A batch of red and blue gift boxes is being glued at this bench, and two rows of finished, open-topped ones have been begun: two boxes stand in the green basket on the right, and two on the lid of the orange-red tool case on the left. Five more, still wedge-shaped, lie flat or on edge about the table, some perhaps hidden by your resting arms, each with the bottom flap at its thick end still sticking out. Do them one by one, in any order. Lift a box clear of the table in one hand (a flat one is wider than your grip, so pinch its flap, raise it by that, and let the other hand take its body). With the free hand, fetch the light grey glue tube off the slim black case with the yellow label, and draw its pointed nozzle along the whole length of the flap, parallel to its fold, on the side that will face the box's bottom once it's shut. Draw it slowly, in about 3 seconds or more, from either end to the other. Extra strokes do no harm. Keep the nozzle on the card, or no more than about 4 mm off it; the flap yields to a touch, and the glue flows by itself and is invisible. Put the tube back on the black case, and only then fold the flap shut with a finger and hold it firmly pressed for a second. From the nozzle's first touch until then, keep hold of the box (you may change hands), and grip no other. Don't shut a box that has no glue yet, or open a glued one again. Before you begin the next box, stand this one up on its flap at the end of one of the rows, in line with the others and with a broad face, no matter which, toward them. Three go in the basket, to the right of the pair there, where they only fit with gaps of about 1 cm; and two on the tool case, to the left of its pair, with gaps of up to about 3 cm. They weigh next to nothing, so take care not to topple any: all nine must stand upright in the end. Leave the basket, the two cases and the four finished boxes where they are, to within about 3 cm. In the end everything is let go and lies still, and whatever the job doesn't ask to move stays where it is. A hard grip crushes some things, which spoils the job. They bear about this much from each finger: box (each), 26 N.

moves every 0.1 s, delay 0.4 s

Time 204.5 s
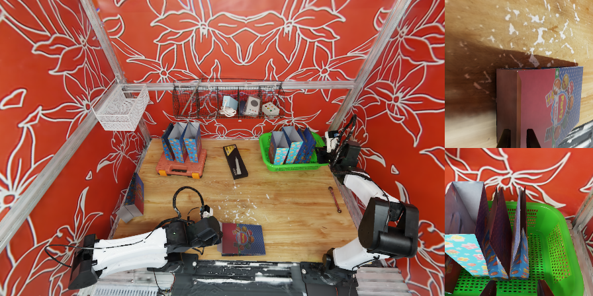C548 R615667406496542591600498505036 L496704318549581532585448502010

hold
hold
L500499500500500500496
hold
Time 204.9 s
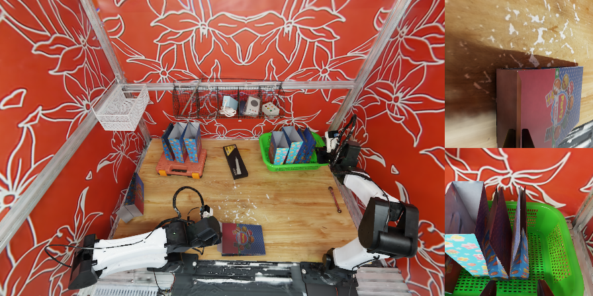C548 R615668406496542591600498505036 L496704318549581532585448502004

hold
hold
hold
L502487502504501500507
L504476503508502500500
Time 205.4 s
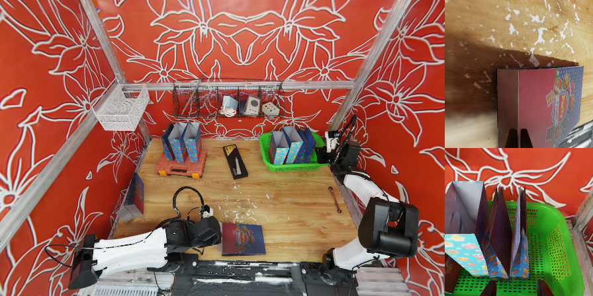C548 R615668406496542591600498505036 L496704318549581532585448502001

L509455509515504499500
L511441516521505499500
L512440529525505502500
L512446538527505506500
L511463542526502514500
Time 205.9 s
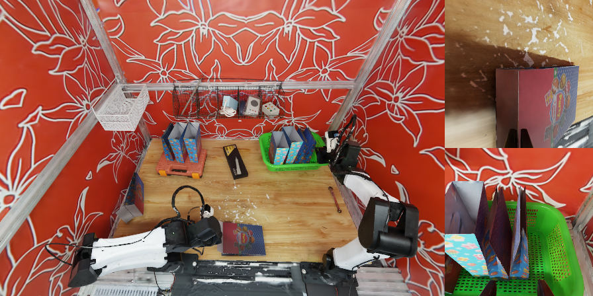C548 R615668406496542591600498505036 L497700318550580533585447498002

L511472544524500519500
L509482532518500514500
L508484535517498515500
L508485539517496516500
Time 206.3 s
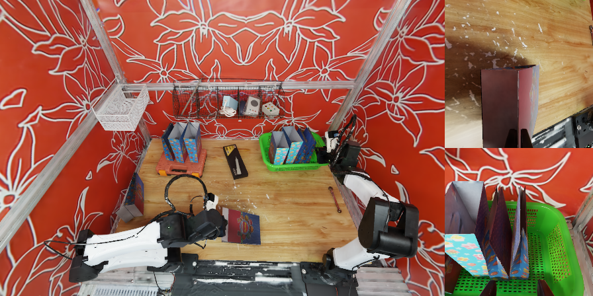C548 R615668406496542591600498505036 L503680326552571548585450481002

L508484534515496512500
L509488538515495513500
L507491540516494514500
L508487540515494512500
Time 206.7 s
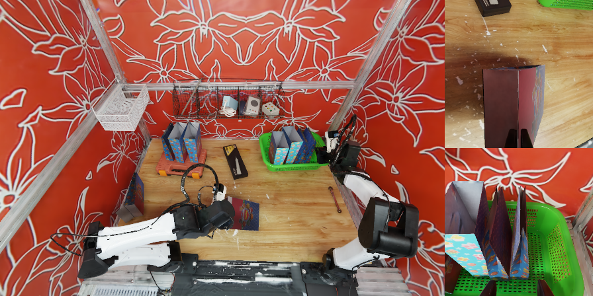C548 R615668406496542591600498505036 L506676333542571557591466476002

L511486543516494511500
L510486543516494511500
L510486543515493510500
L508488535513494508500
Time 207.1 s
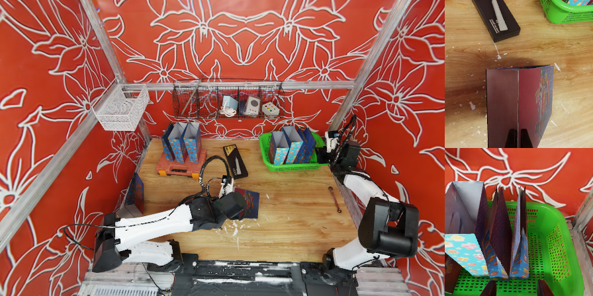C548 R615668406496542591600498505036 L510675345527569567596485477002

L506479532512495507500
L505469533512494507500
L504469527510495506500
L499477518507496505500
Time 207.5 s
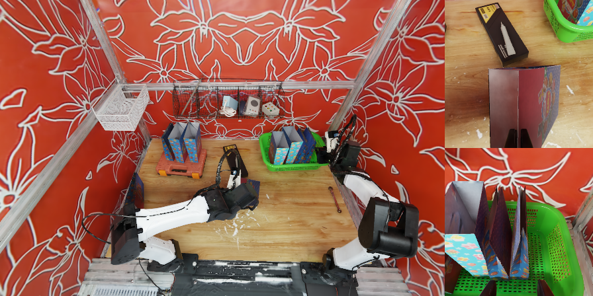C548 R615668406496542591600498505036 L514674354518565574598496480002

L493491508504498506500
L492498506502498505500
L494499506502498504500
L495498506502498503500
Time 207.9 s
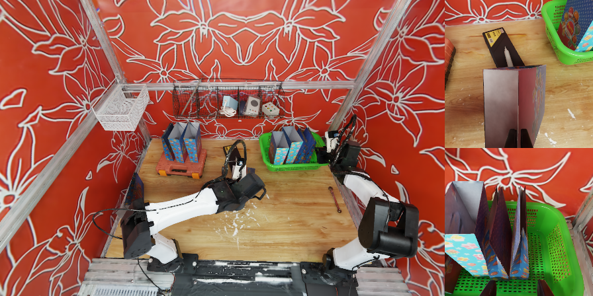C548 R615668406496542591600498505036 L517665362514558580599500483002

L496498506502498503500
L496498506502498503500
L497498505502498502500
L498499503
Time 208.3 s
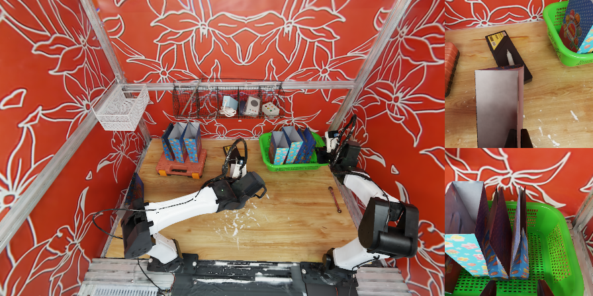C548 R615668406496542591600498505036 L517665362512558581598503483002

hold
hold
hold
hold
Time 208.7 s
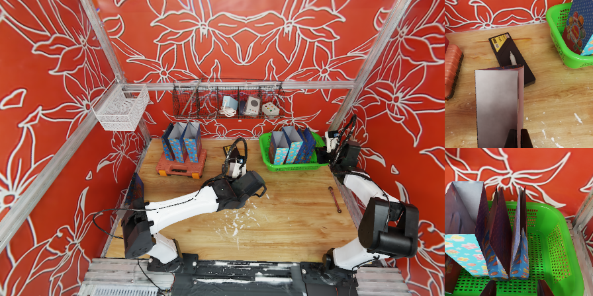C548 R615668406496542591600498505036 L516664363510557582599505484002

hold
R498500498498501502527 L497496499501503499500
R495500496496502503527 L493493497501506499500
R489501491490505507515 L481488491502512497500
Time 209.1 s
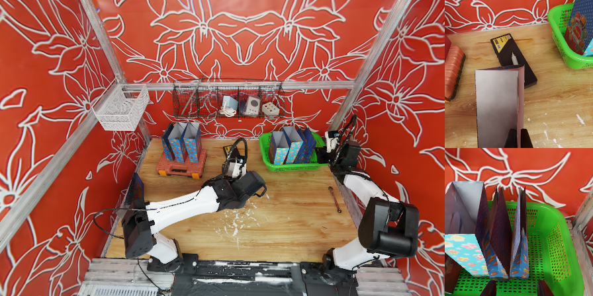C548 R615668406496542591600498505036 L515664364509557582599506485002

R484500486485507510500 L471486483503519495500
R485495488488506509500 L478490484502517496500
R485492486488507509500 L482494482503519495500
R486494483487508509500 L485503481502521496500
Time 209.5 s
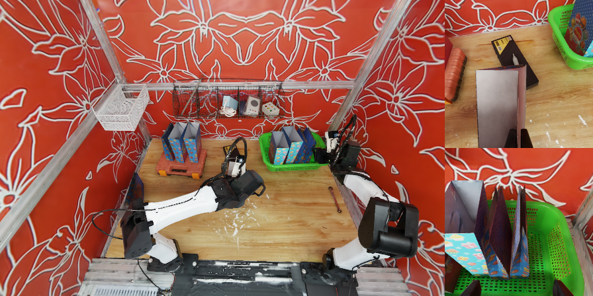C548 R615669406496543590600500504063 L514663364510556582598507483002

R484493482486508510500 L477512478502522498500
R482492480486509510500 L476508474503523495500
R482493479485510511500 L480506472505525494500
R482495478485510511500 L484510471505525494500
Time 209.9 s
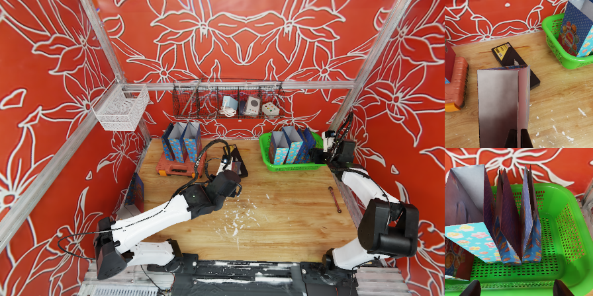C548 R611671403497555584600508499063 L503658360523552582596504471002

R479496476484510512500 L489514467505528494500
R478500474482511513500 L493517463505531493500
R482501478484510510500 L501516467504528495500
R480504477482511511500 L512518462504531495500
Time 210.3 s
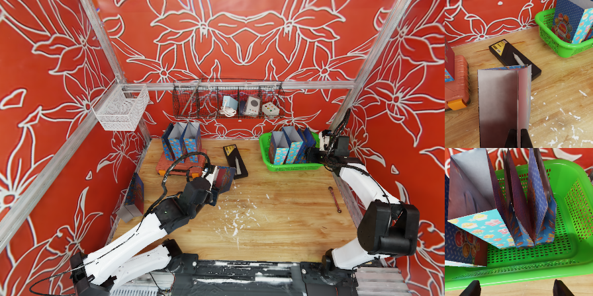C548 R605671400496565576598517491063 L489661354536548580591501458002

R478508475480512512500 L522517457504535493500
R473511472477513514500 L531517454505536490500
R470512469476513515500 L540514453505536488500
R470511468475514515500 L547509456505534489500
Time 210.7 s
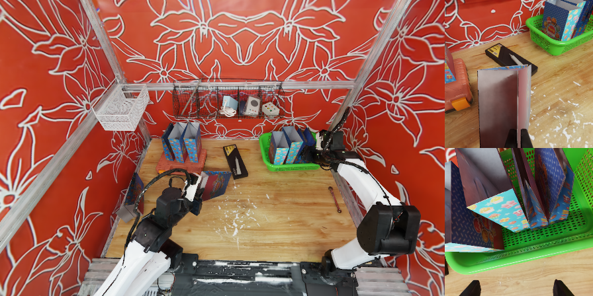C548 R598669396494574567595526480063 L480663347550539577584500446002

R469511467474514516500 L543502465505528489500
R467510466474514516500 L529494479505517490500
R466510465474514516500 L517492490504509492500
R465510464473514516500 L508491496503504493500
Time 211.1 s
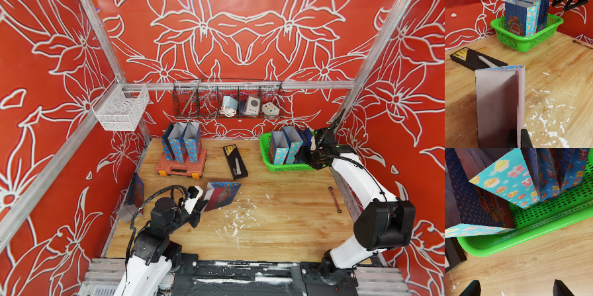C548 R590672391490584554588532466063 L485669337571533562567497426002

R465508464473514516500 L506494498502503495500
R465507464473514516500 L505496497502504495500
R465506463473513516500 L505497496501504496500
R464504462473513516500 L505498495501504496500
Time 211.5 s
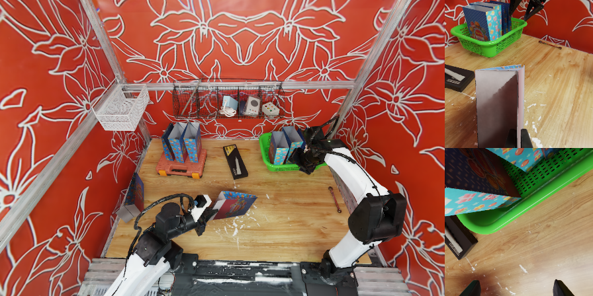C548 R578675384482592535577535446063 L493670331582527550553496415002

R463502462472512516500 L504497496501503497500
R463500463472512515500 L503499497
R462499463472511515500 L501500499
R462498462471511515500
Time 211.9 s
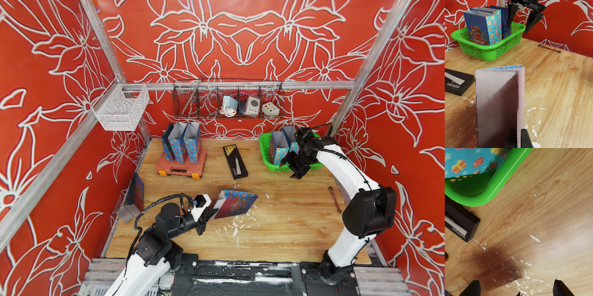C548 R569678378472594520565533432063 L494669330583525549552496414002

R462496462470510515500
R463493462469510514500
R464491462470509513500
R474490469476507510500
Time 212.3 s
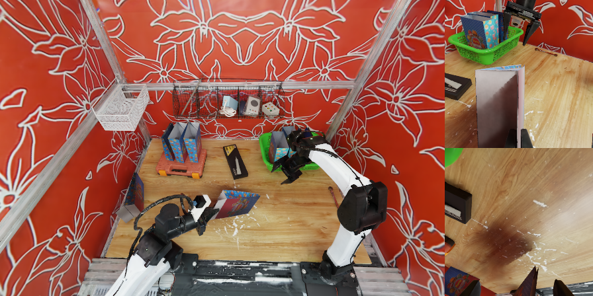C548 R558680371460591503553527420063 L495669330585522548550495413002

R477488470477505508500
R480489472478505507500
R480489472478504507500
R483490473480503506500
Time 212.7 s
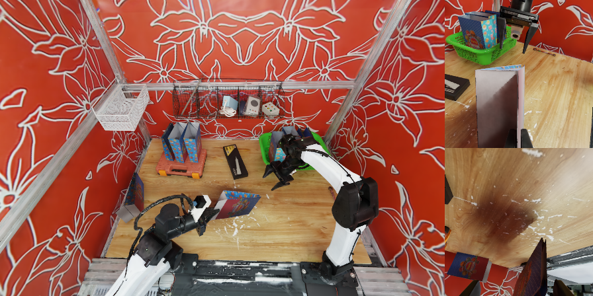C548 R546680363446583486543513411063 L495669330585522547549495413002

R486489476482503505500
R488490478484502503500
R490490479485502503500
R490490480485501503500
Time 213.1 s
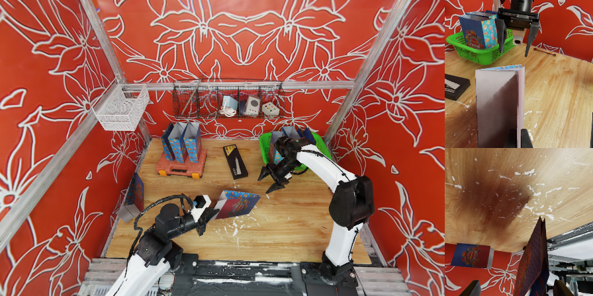C548 R541679359440577477539504408063 L495669330585522547549495413002

R491490480486501503500
R493491482487501502500
R494491482488501501500
R495491483488501501500
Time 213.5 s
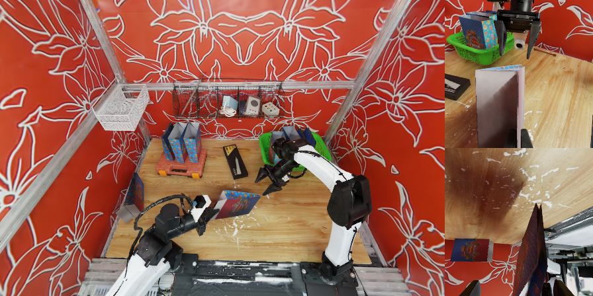C548 R538678357437573473538498407063 L495669330585522547549495413002

R497492484489500500500
R498493485490500500500
R499493486490500500500
R499493486491500500500
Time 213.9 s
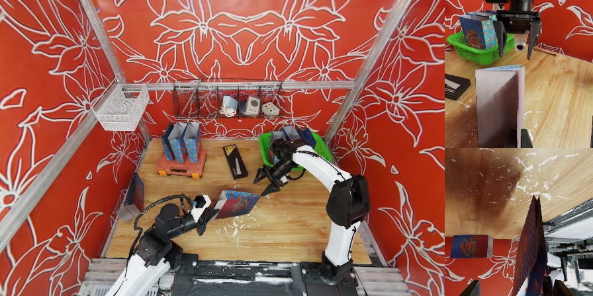C548 R536677356435570471537496407063 L495669330585522547549495413002

R499493486491500500500
R500494487492500499500
R500495490494500499500
R501497493495500499500
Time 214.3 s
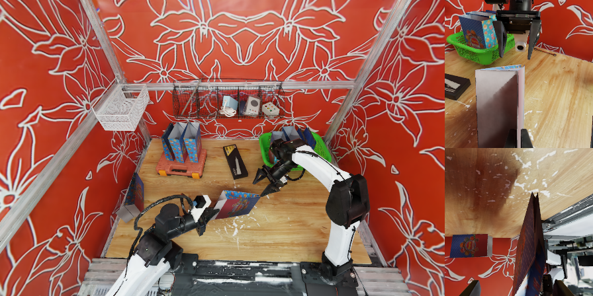C548 R536677355435569469537494407063 L495669330585523547549495413002

R501499496
R501501498
hold
hold
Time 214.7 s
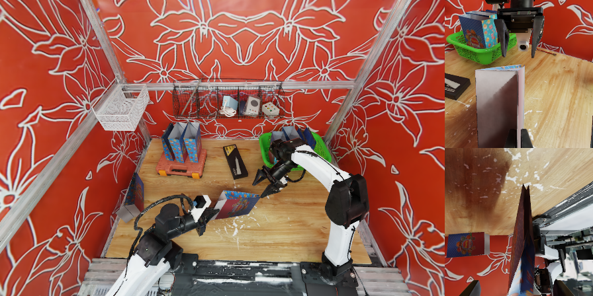C548 R535675352435567465537488408063 L495669330585523547549495413002

hold
R495502499
R490503497499499500500
R481508493499498501500
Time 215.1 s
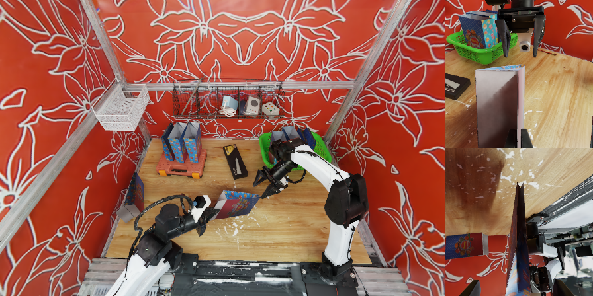C548 R535675352435567464537486408063 L495669330585523547549495413002

R477512492499498501500
R481512495
R485514497
R488515499
R489515499
R489512499
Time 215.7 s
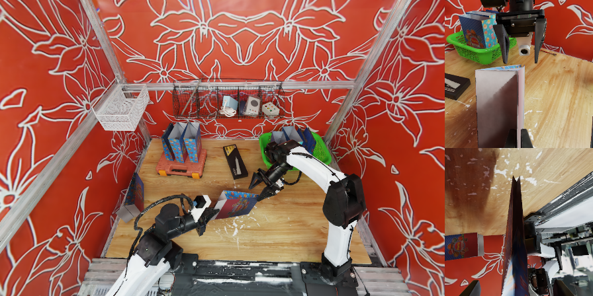C548 R530677348436566461540485410063 L495669330585523547549495413002

R492508500
R493507500
R493506500
R493505499
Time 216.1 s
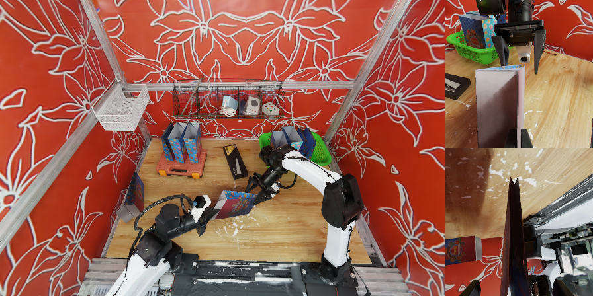C548 R526681347437566460540483410063 L495669330585523547550495413002

R493504499
R495503500
R496502501
R498501501502501502495
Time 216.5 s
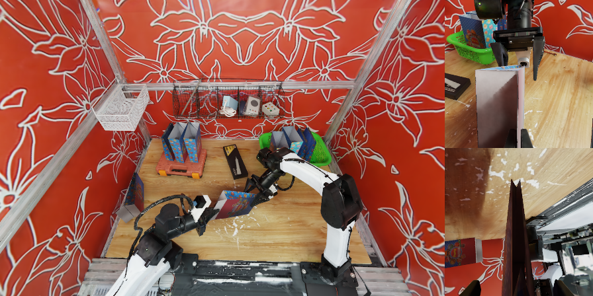C548 R524683346436566460539483410063 L495669330585523547550495413002

R499500500501500502495
R499499500501500501494
R499498501502500501494
R499499501502500501494
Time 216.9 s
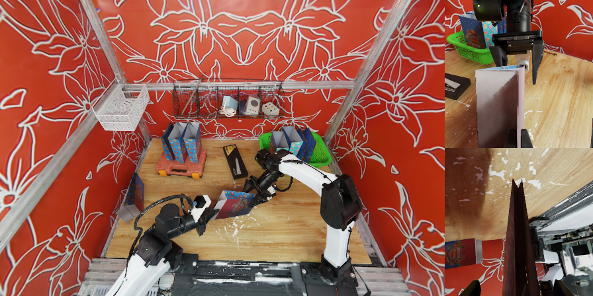C548 R523684346436566460539483409063 L495669330585523547550495413002

R499499501502500501494
R500499500502500501494
R500499500501500501494
R500498500501500501494
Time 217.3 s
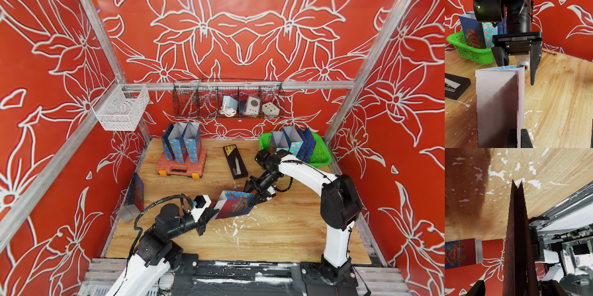C548 R523684346436566460539483409055 L495669330585523547550495413002

R500496500501500501494
R500496500501500501494
R500496499501500500494
R500497499500500500494
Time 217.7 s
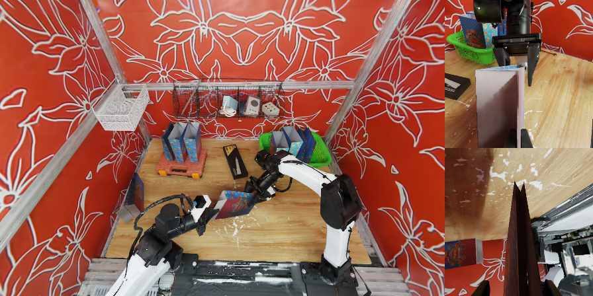C548 R523685346436566461539484409045 L495669330585523547550495413002

R500499500500500500494
R500500500500500500494
R500501500500500500494
R500501500500500500494
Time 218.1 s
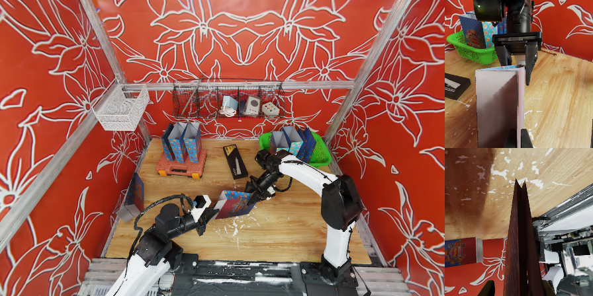C548 R523684346435566461539485409037 L495669330585523547550495413002

R500501500500500500494
R500501500500500500494
R500501500500500500494
R500501500500500500494
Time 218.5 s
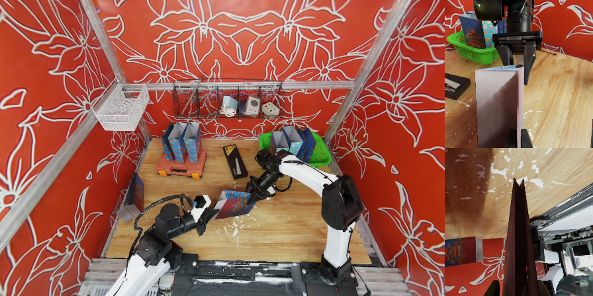C548 R523684346435566461539485409029 L495669330585523547550495413002

R501500500499500500495
R501500500499500500495
R501500499499500500507
hold
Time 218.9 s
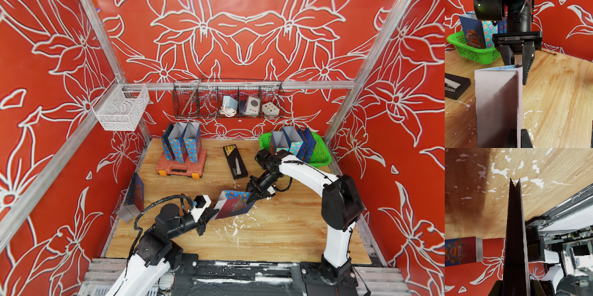C548 R523684346435566461539485409025 L495669330585523547550495413002

hold
hold
L500499499500500500540
L501499499500500500540
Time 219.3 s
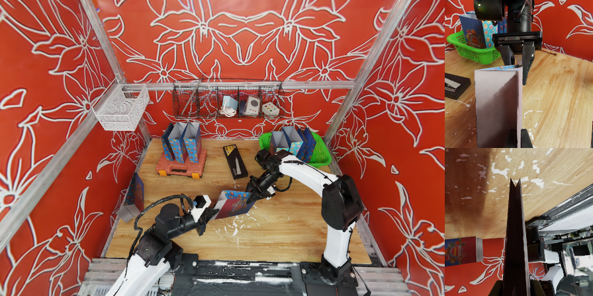C548 R523684346435566461539485409025 L495669330585523548550495413002

L500500500500500500532
L500500500500500500511
L500500499499500500505
L501499499
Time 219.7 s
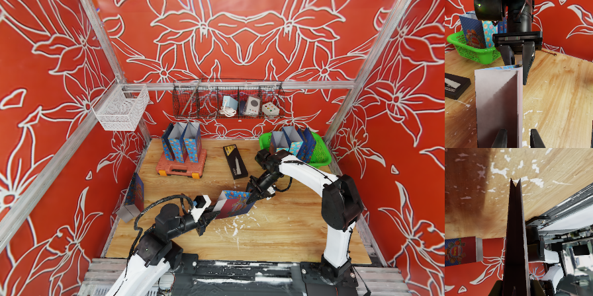C548 R523684346435565461539485409025 L495669330585523548550495413029

hold
hold
R505501503 L500497500
R510501505 L500495499
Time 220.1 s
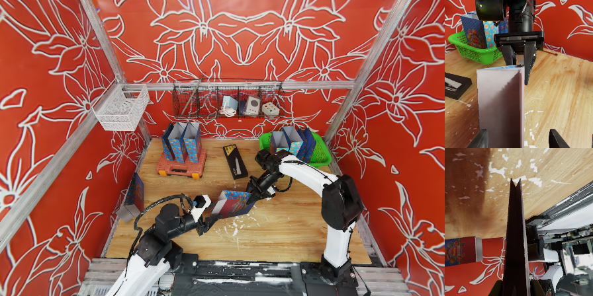C548 R523684345435565461539484409025 L495669330585523548550496414050

R523501509 L500490499
R534501513 L500485500
R539500514502499499500 L502484504499499501500
R539499512504497499500 L503486508498497501500
R531496507509493499500 L507496521495492503500
R524492503514490500500 L509502533494487503500
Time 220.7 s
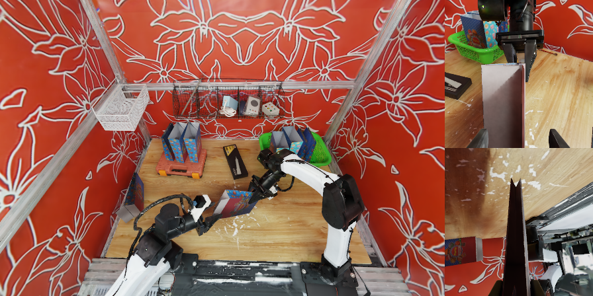C548 R527684347435565461539484409025 L495668330585523548550496414050

R515492501513491499500 L507500530496488502500
R511489500516490500500 L506499535497485500500
R509487500517490500500 L507495538499483499500
R508488501518490500500 L510495540499483499500
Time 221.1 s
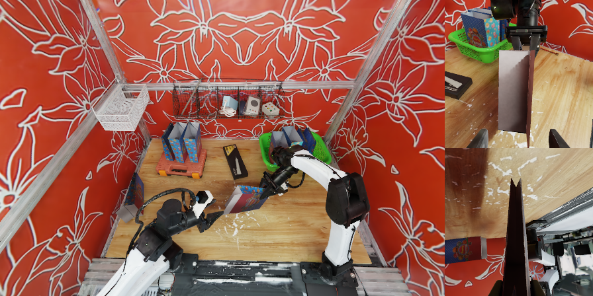C548 R538683351434565463539487409025 L496667332583528548552493415050

R508489501519490499500 L510497544498482500500
R508491502519490499500 L510495547498481500500
R508493504519490498500 L510492545499482499500
R507496505520489498500 L511493545499482499500
